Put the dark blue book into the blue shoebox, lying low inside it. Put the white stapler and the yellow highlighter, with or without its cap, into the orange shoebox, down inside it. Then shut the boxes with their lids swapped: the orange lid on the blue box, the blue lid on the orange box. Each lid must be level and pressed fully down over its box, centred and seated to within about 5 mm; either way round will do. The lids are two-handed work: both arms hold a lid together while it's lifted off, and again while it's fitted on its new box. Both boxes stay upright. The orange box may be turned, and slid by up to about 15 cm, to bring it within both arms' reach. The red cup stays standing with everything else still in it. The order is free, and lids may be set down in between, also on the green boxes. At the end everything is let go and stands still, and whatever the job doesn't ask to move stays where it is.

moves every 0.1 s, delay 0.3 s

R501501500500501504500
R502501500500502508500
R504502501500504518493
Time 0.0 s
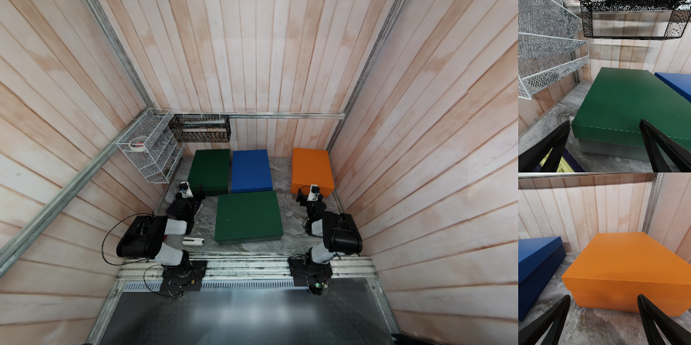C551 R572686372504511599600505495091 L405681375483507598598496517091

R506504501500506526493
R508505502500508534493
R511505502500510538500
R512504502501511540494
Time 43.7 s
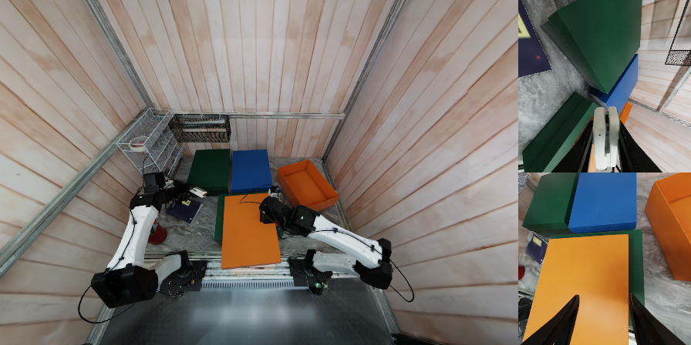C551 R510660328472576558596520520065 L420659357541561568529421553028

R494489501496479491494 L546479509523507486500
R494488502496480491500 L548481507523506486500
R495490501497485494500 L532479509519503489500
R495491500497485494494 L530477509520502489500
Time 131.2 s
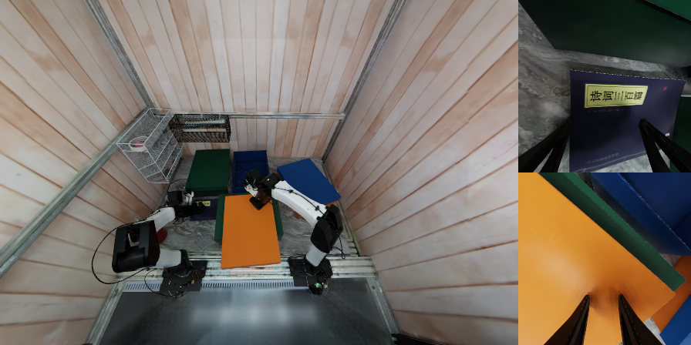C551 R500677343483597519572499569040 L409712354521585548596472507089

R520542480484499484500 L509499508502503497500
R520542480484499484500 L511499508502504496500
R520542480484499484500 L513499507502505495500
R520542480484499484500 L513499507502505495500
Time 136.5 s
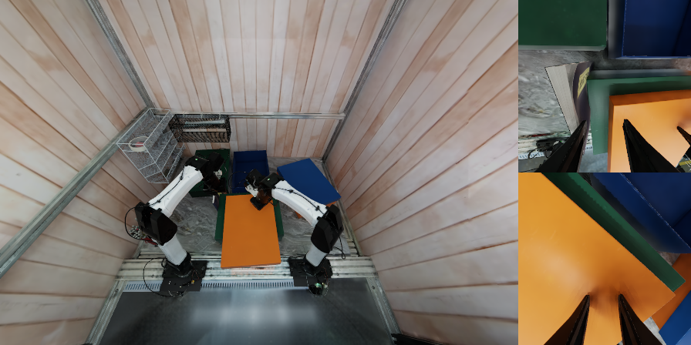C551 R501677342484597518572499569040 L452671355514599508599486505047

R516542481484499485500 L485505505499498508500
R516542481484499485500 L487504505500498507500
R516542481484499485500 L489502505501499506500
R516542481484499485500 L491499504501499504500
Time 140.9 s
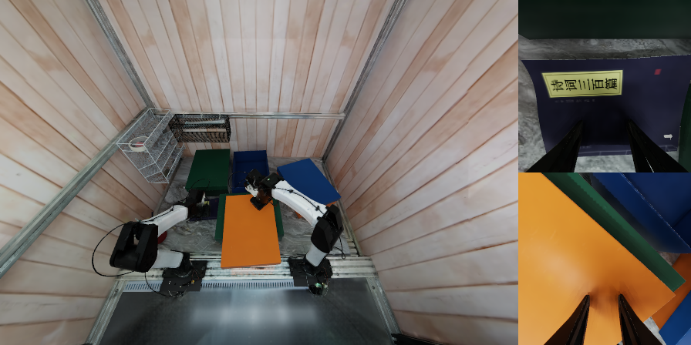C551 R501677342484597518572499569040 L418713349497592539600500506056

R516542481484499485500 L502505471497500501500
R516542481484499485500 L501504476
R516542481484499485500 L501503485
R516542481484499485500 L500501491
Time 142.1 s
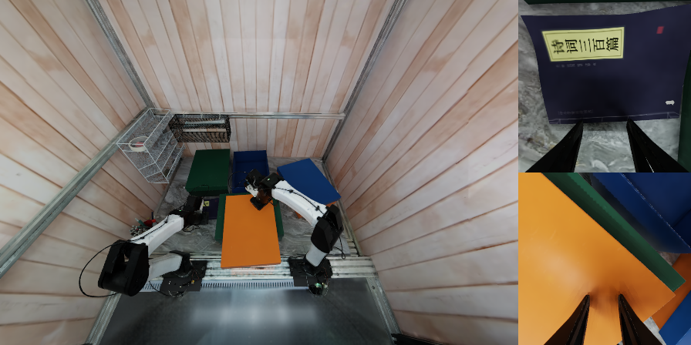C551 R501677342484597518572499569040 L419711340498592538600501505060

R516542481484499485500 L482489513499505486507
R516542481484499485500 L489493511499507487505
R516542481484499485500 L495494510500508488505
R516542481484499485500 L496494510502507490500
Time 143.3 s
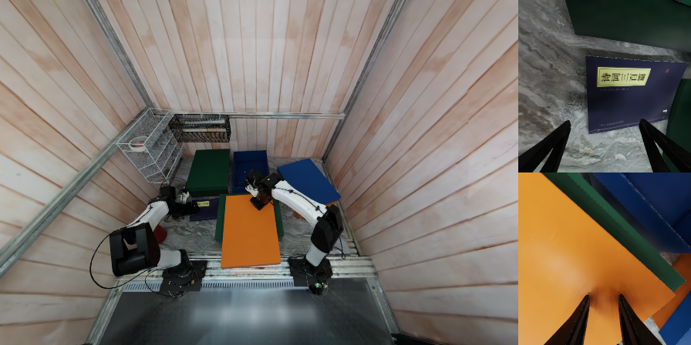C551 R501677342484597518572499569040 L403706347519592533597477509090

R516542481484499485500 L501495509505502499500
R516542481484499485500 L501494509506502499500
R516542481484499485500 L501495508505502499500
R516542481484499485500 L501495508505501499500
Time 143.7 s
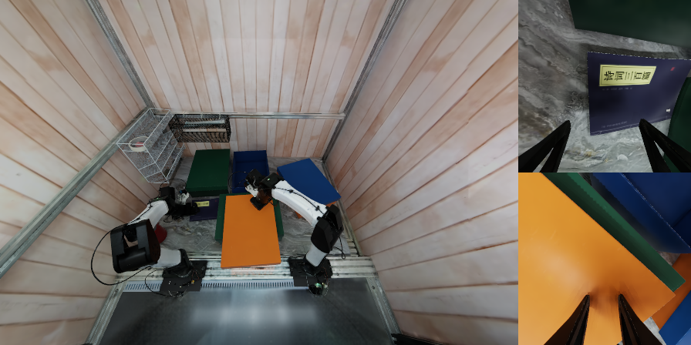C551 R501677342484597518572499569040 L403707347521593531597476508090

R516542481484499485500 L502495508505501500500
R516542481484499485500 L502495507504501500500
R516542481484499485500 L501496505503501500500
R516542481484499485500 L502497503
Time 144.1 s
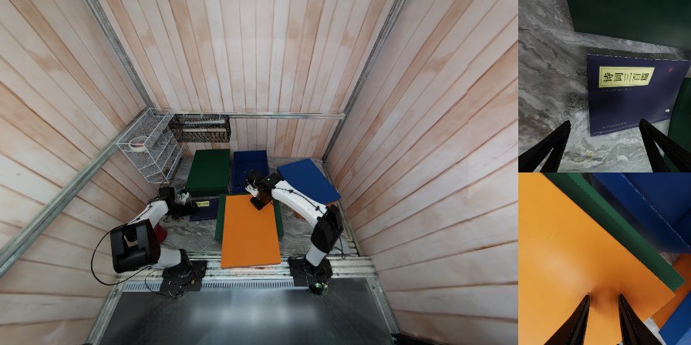C551 R501677342484597518572499569040 L403707348521592533597475507090

R516542481484499485500 L501498501
R516542481484499485500 L501498501
R516542481484499485500
R516542481484499485500
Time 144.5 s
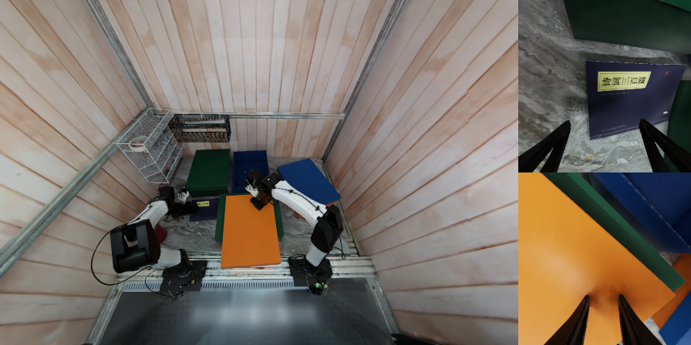C551 R501677342484597518572499569040 L403707349522591535596475506090

R516542481484499485500 L500500505504499500500
R516542481484499485500 L500501511508498501500
R516542481484499485500 L500504520514496501500
R516542481484499485500 L501508526518494501500
R516542481484499485500 L502508532521493501500
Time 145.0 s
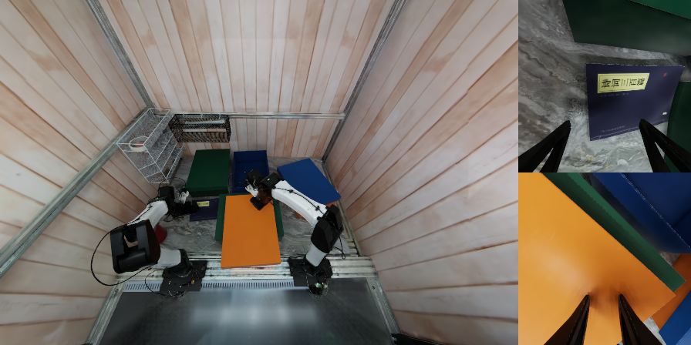C551 R501677342484597518572499569040 L402706350521590538597475505090

R516542481484499485500 L501505537523493501500
R516542481484499485500 L499502533519493501500
R516542481484499485500 L499503526514494500500
R516542481484499485500 L501505517508495500500
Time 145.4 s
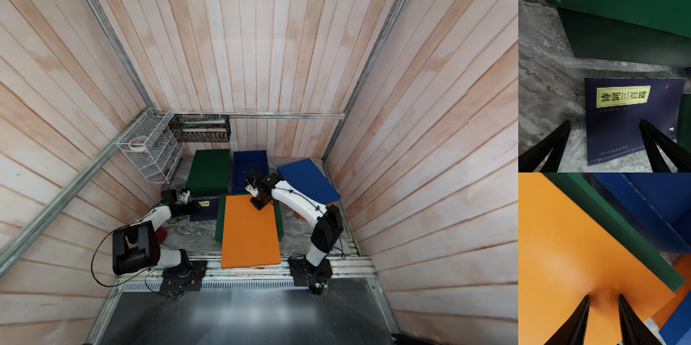C551 R501677342484597518572499569040 L404709355519584551597475505090

R516542481484499485500 L504507509504496500500
R516542481484499485500 L507508504502497500500
R516542481484499485500 L509509502500497500500
R516542481484499485500 L510510500499497500500
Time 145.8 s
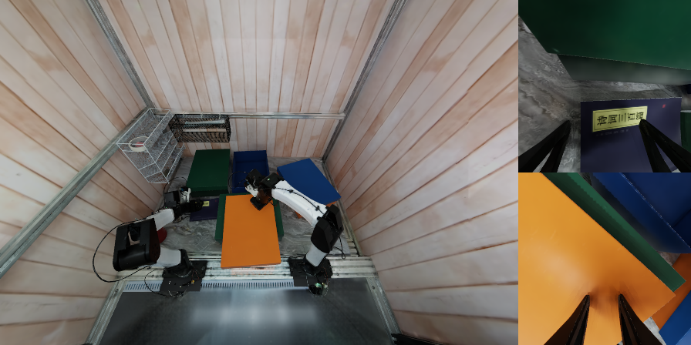C551 R501677342484597518572499569040 L405709362517576563597475504090

R516542481484499485500 L510509499499497499500
R516542481484499485500 L506509498498497499500
R516542481484499485500 L506509496498497498500
R516542481484499485500 L507509496498498498500
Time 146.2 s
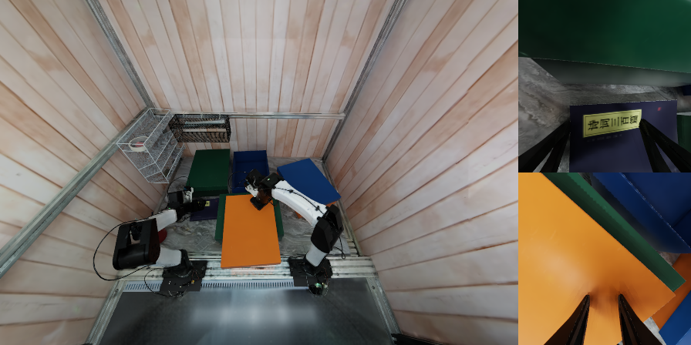C551 R501677342484597518572499569040 L409710363518574564597475502090

R516542481484499485500 L507509496498499498500
R516542481484499485500 L508509496498500497500
R516542481484499485500 L511509495497501496500
R516542481484499485500 L511509495497501496500
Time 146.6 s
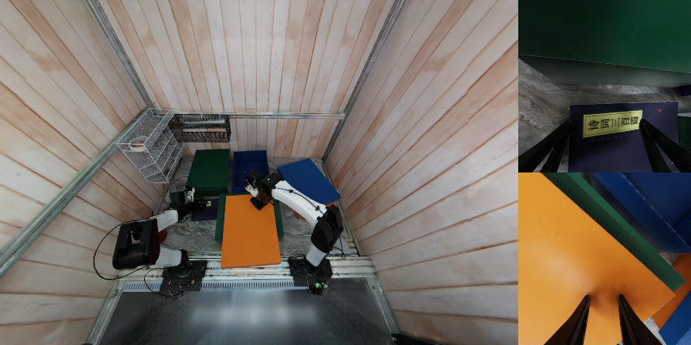C551 R501677342484597518572499569040 L410710363518574565597475503090

R516542481484499485500 L512509494497502495500
R516542481484499485500 L513510494497502495500
R516542481484499485500 L512510493497502495500
R516542481484499485500 L512510493497502495500
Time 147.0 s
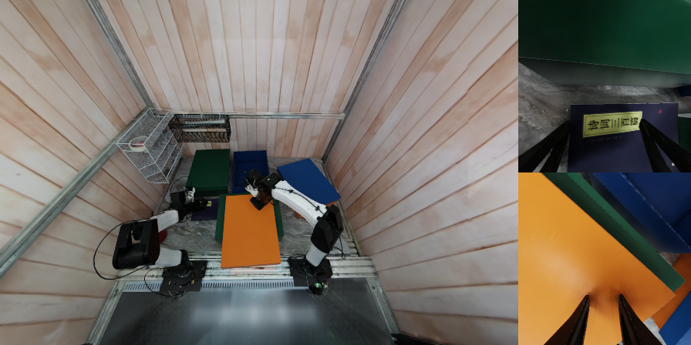C551 R501677342484597518572499569040 L410710364518574565597475502090

R516542481484499485500 L512510493496502495500
R516542481484499485500 L512510493496502495500
R516542481484499485500 L512510493496502495500
R516542481484499485500 L511510493496502495500
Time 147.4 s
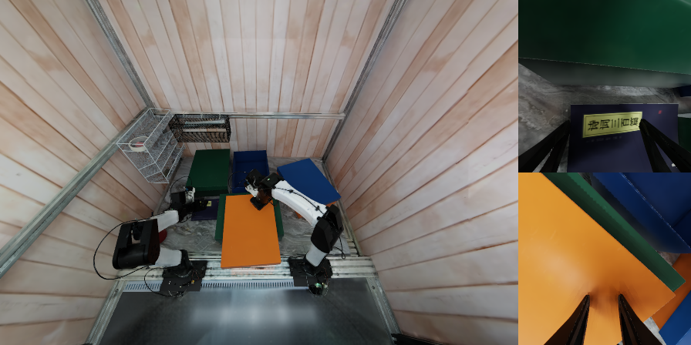C551 R501677342484597518572499569040 L410710364518573566597474502090

R516542481484499485500 L511510493496502496500
R516542481484499485500 L511510493496502496500
R516542481484499485500 L508508493496502497500
R516542481484499485500 L505507494496501497500
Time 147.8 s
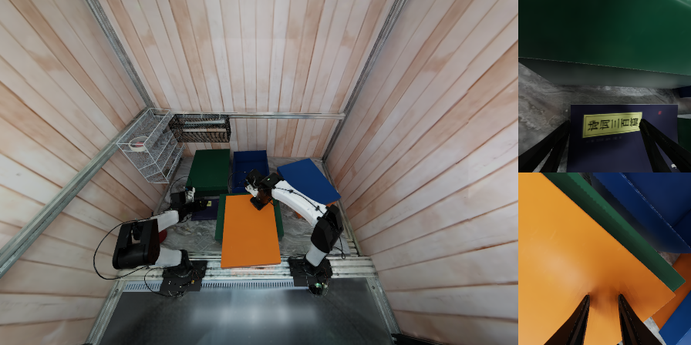C551 R501677342484597518572499569040 L410710364518573566597474503090

R516542481484499485500 L501506494496500498500
R516542481484499485500 L498504494496500499500
R516542481484499485500 L495503494496499499500
R516542481484499485500 L493502495496499500500
R516542481484499485500 L493502495496499500500
R516542481484499485500 L492500496496498500500
R516542481484499485500 L489498497497498501500
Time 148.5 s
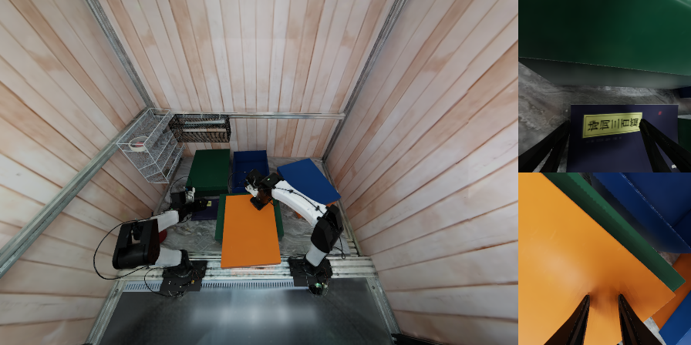C551 R501677342484597518572499569040 L410710364518573566596474503090

R516542481484499485500 L488498498498497502500
R516542481484499485500 L488497500499497502500
R516542481484499485500 L488495503500497503500
R516542481484499485500 L488494503500497503500
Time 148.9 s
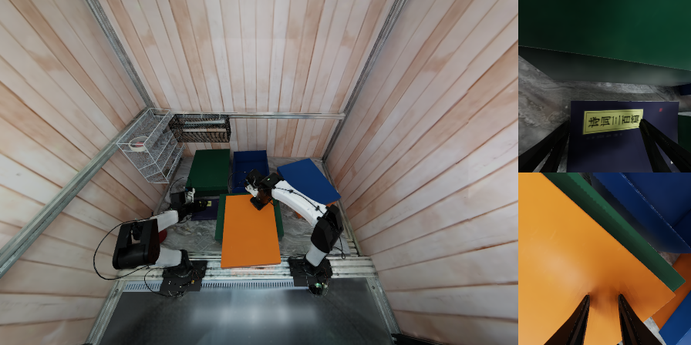C551 R501677342484597518572499569040 L410711362519575564596473504090

R516542481484499485500 L488494504501497503500
R516542481484499485500 L488494504501497503500
R516542481484499485500 L490494504501498504500
R516542481484499485500 L492494504502499503500
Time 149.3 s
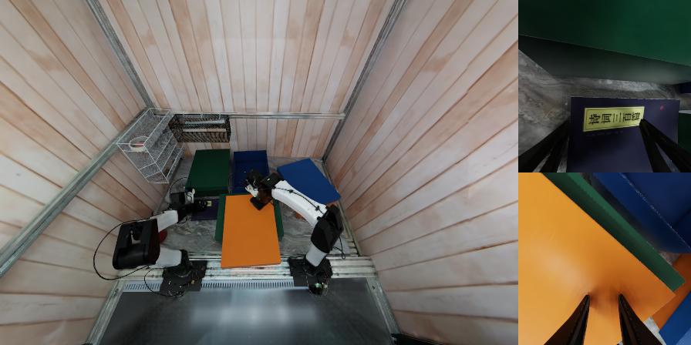C551 R501677342484597518572499569040 L410711361519576562596472504090

R516542481484499485500 L494496503502499503500
R516542481484499485500 L496498501
R516542481484499485500 L498499501
R516542481484499485500
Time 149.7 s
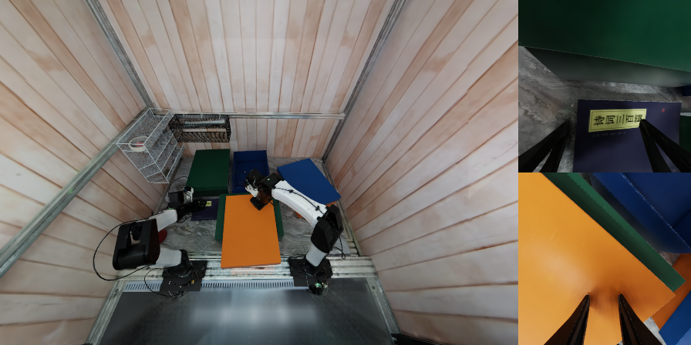C551 R501677342484597518572499569040 L408710362517576563596473506090

R516542481484499485500
R516542481484499485500 L502501501
R516542481484499485500 L504503501
R516542481484499485500 L504504501
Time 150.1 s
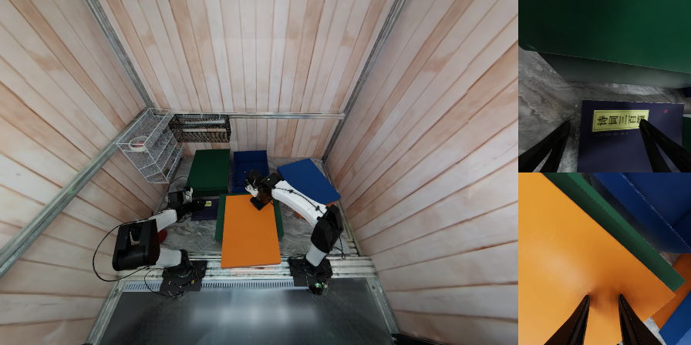C551 R501677342484597518572499569040 L407710362516576563597475506090

R516542481484499485500 L503506500
R516542481484499485500 L503509499
R516542481484499485500 L504511498
R516542481484499485500 L504514496
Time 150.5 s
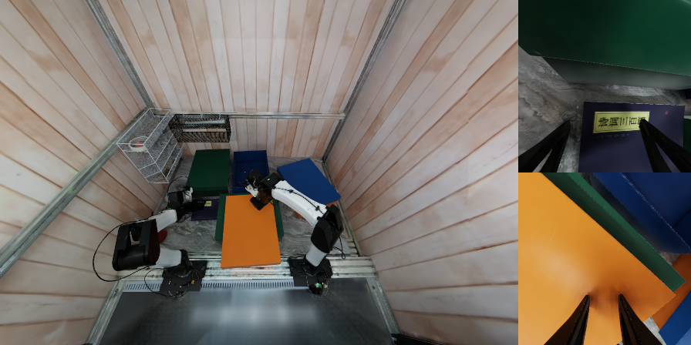C551 R501677342484597518572499569040 L407709363515575565597476506090

R516542481484499485500 L504516495497500499500
R516542481484499485500 L505516494497500498500
R516542481484499485500 L504516495497500498500
R516542481484499485500 L505516495497501498500
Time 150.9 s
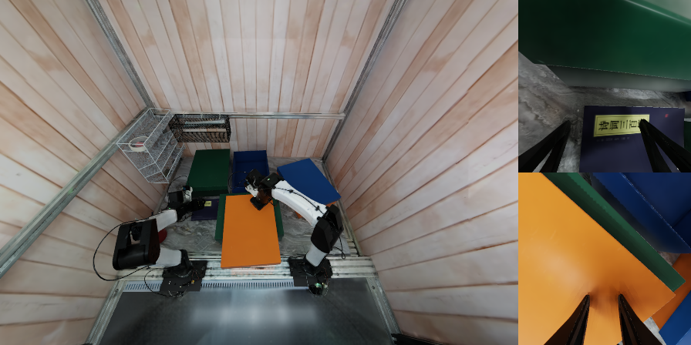C551 R501677342484597518572499569040 L407709364514574566597476506090

R516542481484499485500 L505516495497501498500
R516542481484499485500 L505515495497500498500
R516542481484499485500 L505515495
R516542481484499485500 L505515495
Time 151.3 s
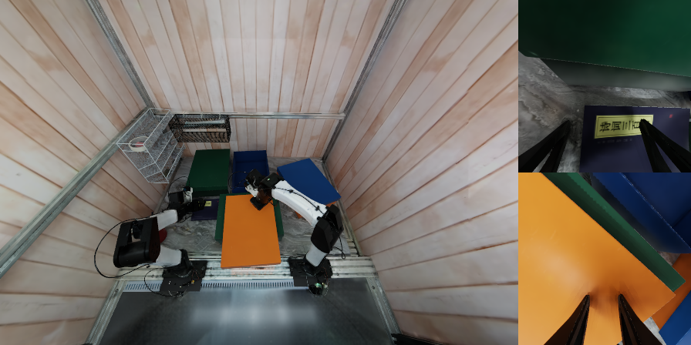C551 R501677342484597518572499569040 L407711364514574565597476506090

R516542481484499485500 L505516494497500498500
R516542481484499485500 L505516494497501498500
R516542481484499485500 L505516494497501498500
R516542481484499485500 L505518493497500498500
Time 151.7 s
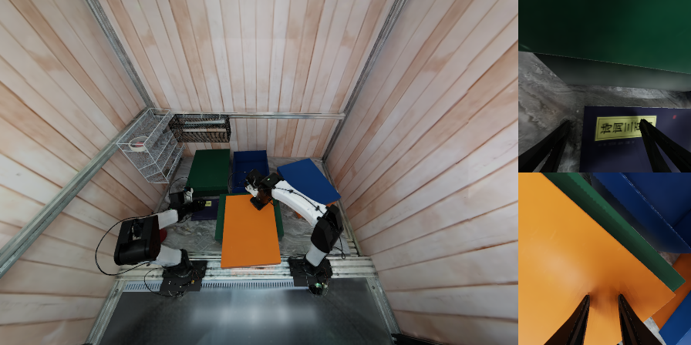C551 R501677342484597518572499569040 L407712364514574565597476506090

R516542481484499485500 L500500500500500500500
R516542481484499485500 L500500500
R516542481484499485500
R516542481484499485500 L502501500
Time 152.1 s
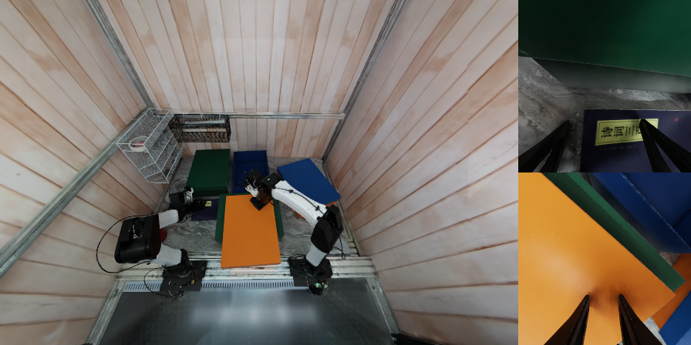C551 R501677342484597518572499569040 L406712365514573567597476506090

R516542481484499485500 L502501499
R516542481484499485500 L502501500
R516542481484499485500 L503501498
R516542481484499485500 L504500496498501499500
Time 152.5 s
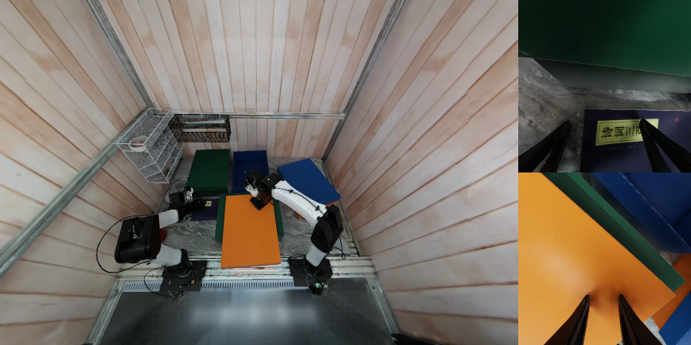C551 R501677342484597518572499569040 L406712365514573567597476506090

R516542481484499485500 L505500493497501498500
R516542481484499485500 L506500491496501498500
R516542481484499485500 L506500492496501498500
R516542481484499485500 L506501493497501498500
R516542481484499485500 L507502496497501498500
R516542481484499485500 L509502498
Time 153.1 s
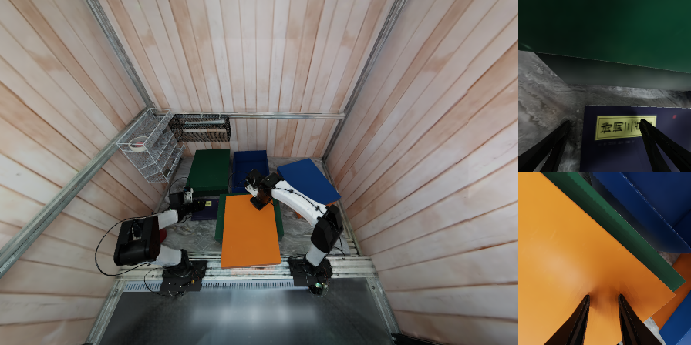C551 R501677342484597518572499569040 L407712364514574566597476506090

R516542481484499485500 L512502499
R516542481484499485500 L514501499
R516542481484499485500 L514501499499501497500
R516542481484499485500 L513501499499501496500
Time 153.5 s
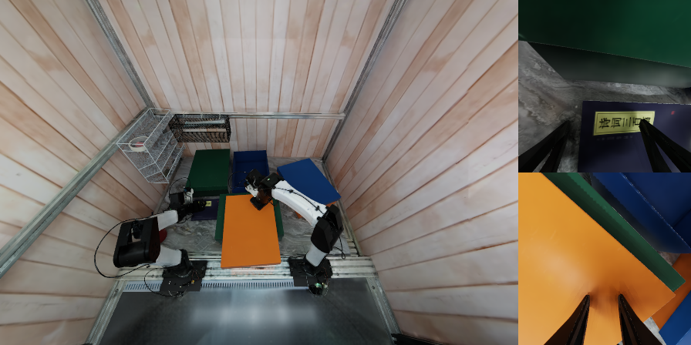C551 R501677342484597518572499569040 L408712363515575564597476506090

R516542481484499485500 L509502498499500496500
R516542481484499485500 L511502498499501495500
R516542481484499485500 L513502498499502494500
R516542481484499485500 L514502498499502494500
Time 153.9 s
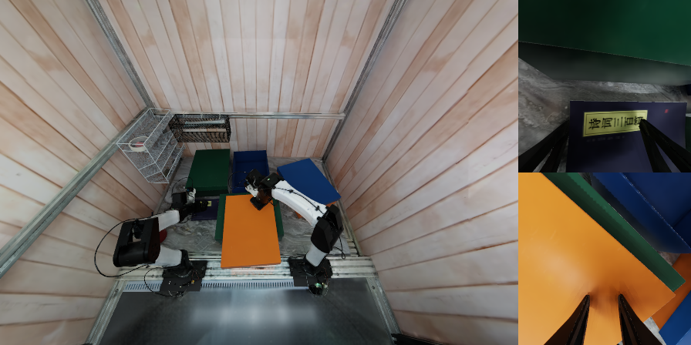C551 R501677342484597518572499569040 L410712363516576564597476504090

R516542481484499485500 L515502497499503494500
R516542481484499485500 L517502497499504494500
R516542481484499485500 L517502497499504494500
R516542481484499485500 L516502497499504494500
R516542481484499485500 L516502497499504494500
R516542481484499485500 L517502497499504494500
R516542481484499485500 L517502497499504494500
R516542481484499485500 L516502497499504494500
R516542481484499485500 L516501497499504494500
R516542481484499485500 L516502497499504494500
R516542481484499485500 L519497499501506493500
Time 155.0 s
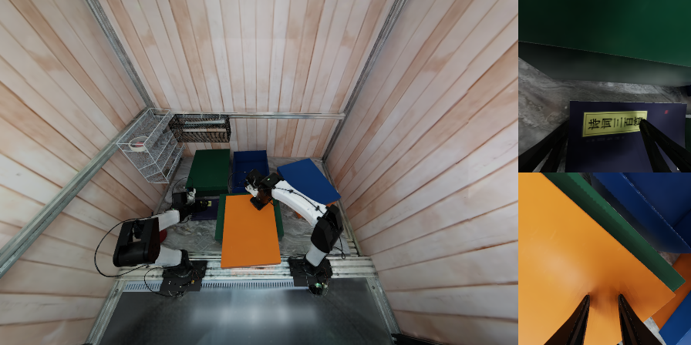C551 R501677342484597518572499569040 L411712363515576564597476505091

R516542481484499485500 L523493501502507492500
R516542481484499485500 L523489500501507492500
R516542481484499485500 L523485500501507492500
R516542481484499485500 L523479498500507491500
R516542481484499485500 L524476497499507491500
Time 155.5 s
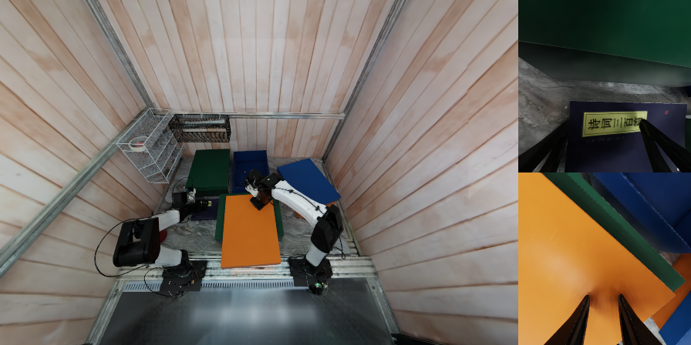C551 R501677342484597518572499569040 L411712363515576564597476506091

R516542481484499485500 L524473496499507491500
R516542481484499485500 L525472495498507491500
R516542481484499485500 L525472494497507493495
R516542481484499485500 L526474493496507494495
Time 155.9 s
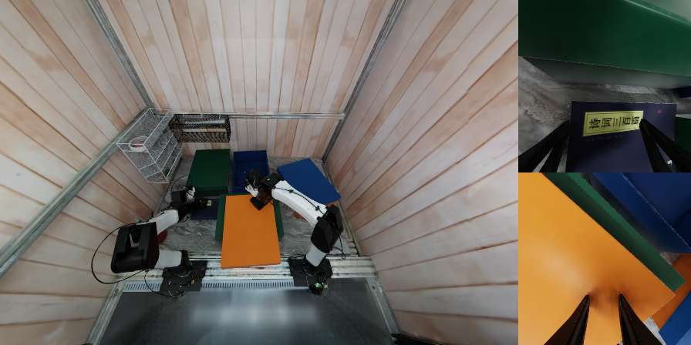C551 R501677342484597518572499569040 L411706363515575564597476506091

R516542481484499485500 L527475491490508495490
R516542481484499485500 L528477489484508495490
R516542481485499485500 L530480487479508496490
R516542481485499485500 L529487483476507497490
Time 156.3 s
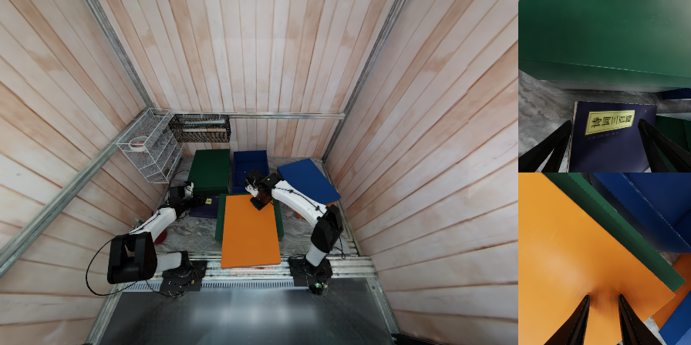C551 R501677342484597518572499569040 L412697364514575565597477505086

R516542481485499485500 L526497479472505498490
R516542481484499485500 L523502476470503500490
R516542481485499485500 L523504476469502501490
R516542481485499485500 L522504476469501503490
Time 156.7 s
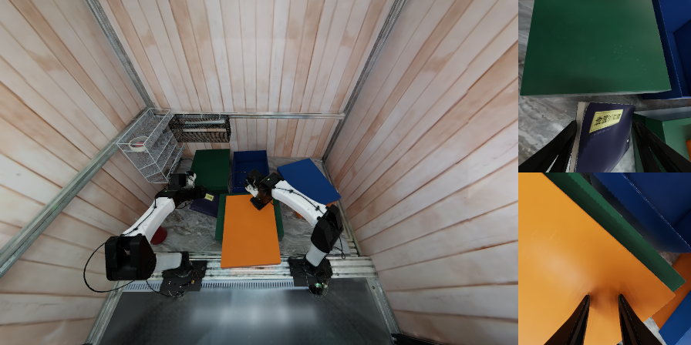C551 R501677342484597518572499569040 L419681367517580558598479500069

R516542481485499485500 L522506476469500504490
R516542481484499485500 L521507477469499505490
R516542481484499485500 L520509478470498506492
R516542481485499485500 L518511479472497507500
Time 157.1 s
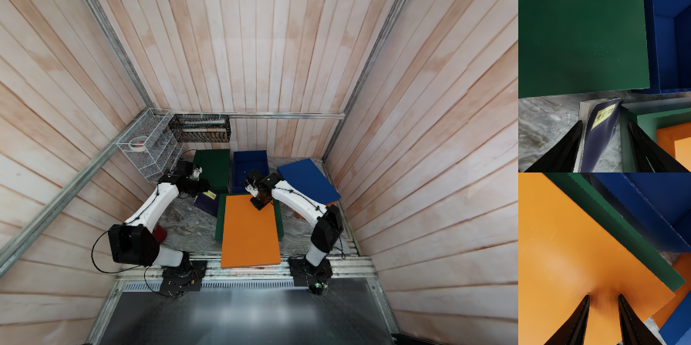C551 R501677342484597518572499569040 L426675368517588545598481499056

R516542481485499485500 L510515479477497506500
R516542481485499485500 L506516480479496506500
R516542481484499485500 L503516482480496506500
R516542481484499485500 L504515485481497507500
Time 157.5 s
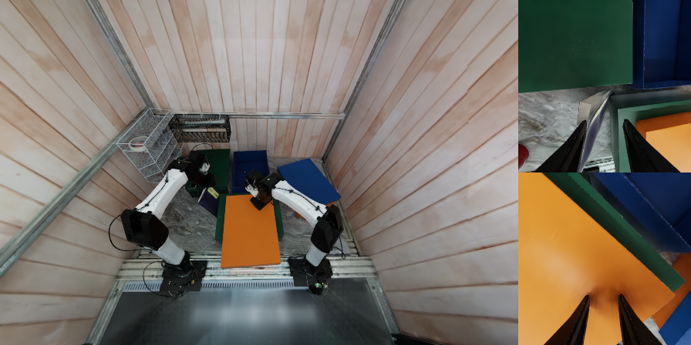C551 R501677342484597518572499569040 L435670368515594530599484500047

R516542481485499485500 L501512488485497507500
R516542481485499485500 L498506491489497506500
R516542481485499485500 L496504494491497505500
R516542481485499485500 L497504496491497505500
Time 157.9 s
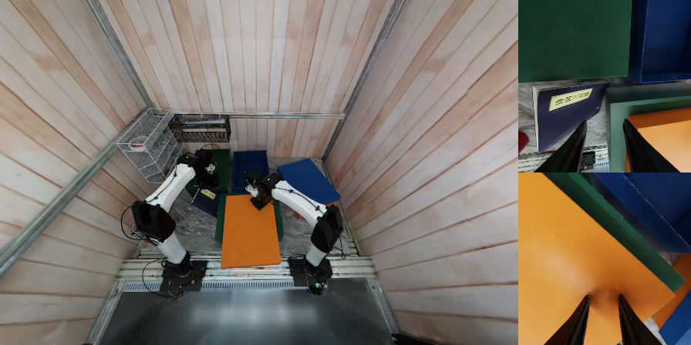C551 R501677342484597518572499569040 L441673366512598516599487502047

R516542481485499485500 L497507496491497505500
R516542481484499485500 L497507495491497505500
R516542481484499485500 L495507494492498505500
R516542481485499485500 L493507495493498505500
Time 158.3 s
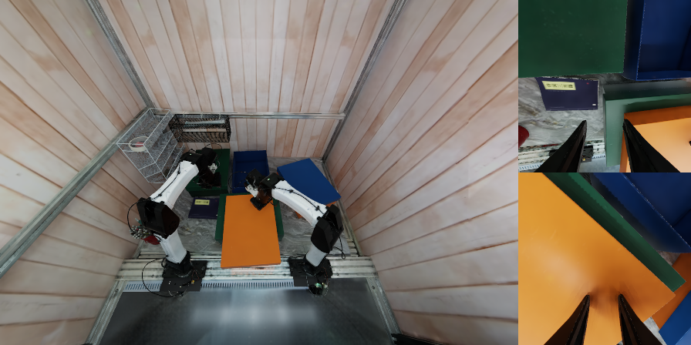C551 R501677342484597518572499569040 L443671366512599512599488503047

R516542481485499485500 L492508495494498505500
R516542481484499485500 L491508495494498505500
R516542481485499485500 L491508496495498505500
R516542481485499485500 L491508496495498505500
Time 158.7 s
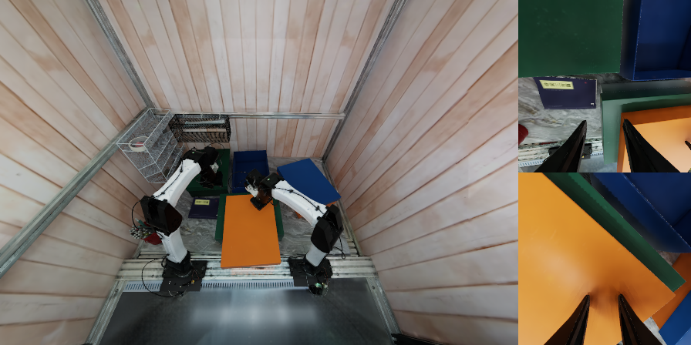C551 R501677342484597518572499569040 L444671366512599511599488503047

R516542481484499485500 L492507497496498504500
R516542481484499485500 L493504499498498503500
R516542481485499485500 L494501500
R516542481485499485500 L496500500
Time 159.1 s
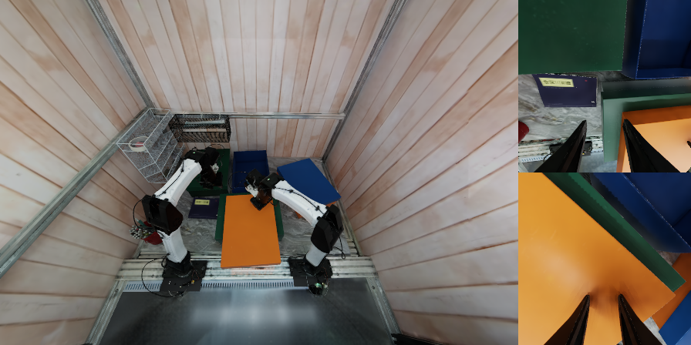C551 R501677342484597518572499569040 L444672365510599507599489504047

R516542481485499485500 L498499500
R516542481484499485500
R516542481485499485500
R516542481485499485500
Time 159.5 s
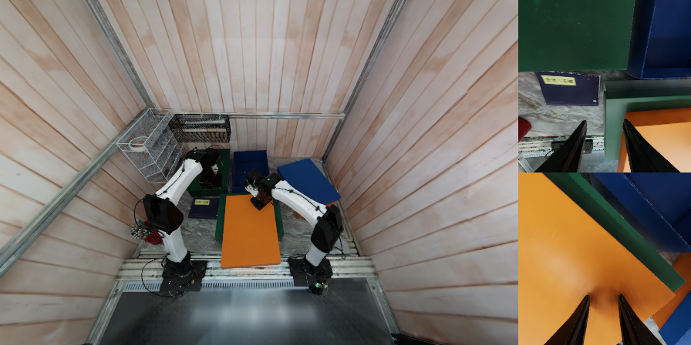C551 R501677342484597518572499569040 L443673365508600506600492505047

R516542481484499485500 L491503495501501501506
R516542481484499485500 L482506489503502503506
R516542481485499485500 L471510482505503505507
R516542481485499485500 L465508481509504505500
R516542481485499485500 L465505485512506505500
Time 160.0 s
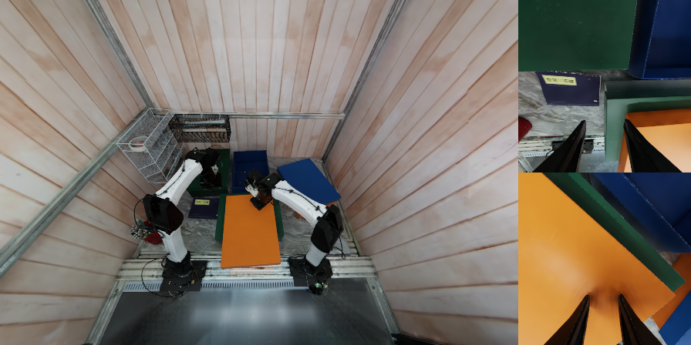C551 R501677342484597518572499569040 L442675364507600505600493505051

R516542481485499485500 L469513488513507503500
R516542481484499485500 L473521490512508502500
R516542481484499485500 L476526492511508501500
R516542481485499485500 L479527495511509501505
